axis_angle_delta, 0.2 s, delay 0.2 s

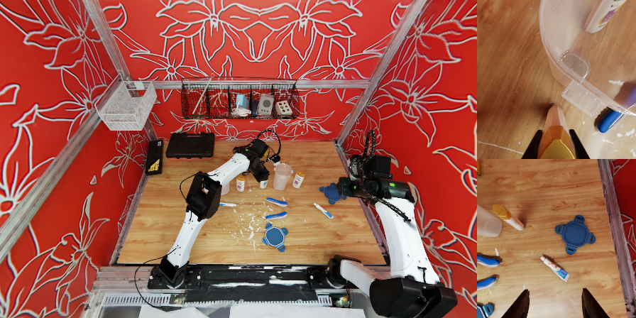R 271 -351 232, 56 -6 -83, -11 -99 0, 51. L 421 -65 86, 17 -45 -88, -91 -42 4, 24. Camera -128 62 873, 65 0 -76, 0 -100 0

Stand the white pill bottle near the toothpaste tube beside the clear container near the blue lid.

right position: 0.0 0.0 0.0; gripper: 5.2
left position: 0.8 0.3 -0.4; rotation: 0.34 -0.77 0.54 2.0; gripper: 5.2
